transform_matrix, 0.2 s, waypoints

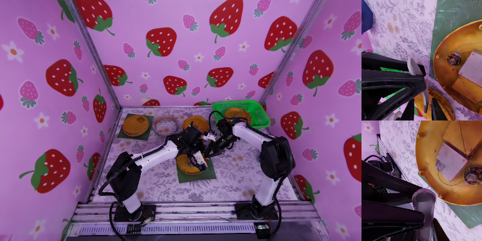R 247 -72 131, -37 70 -61, 28 -55 -79, 19. L 275 -45 140, 26 -57 -78, -13 78 -61, 20. Camera -118 77 874, 64 -1 -77, -1 -100 0
right matrix: 0.886 0.280 -0.368 0.247 0.463 -0.547 0.698 -0.072 -0.006 -0.789 -0.614 0.131; gripper: 0.019
left matrix: -0.955 -0.133 0.264 0.275 -0.265 0.778 -0.569 -0.045 -0.130 -0.614 -0.779 0.140; gripper: 0.020

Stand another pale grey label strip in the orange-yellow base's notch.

right gripper: 0.012
left matrix: -0.956 -0.145 0.255 0.272 -0.269 0.783 -0.561 -0.042 -0.118 -0.605 -0.788 0.134
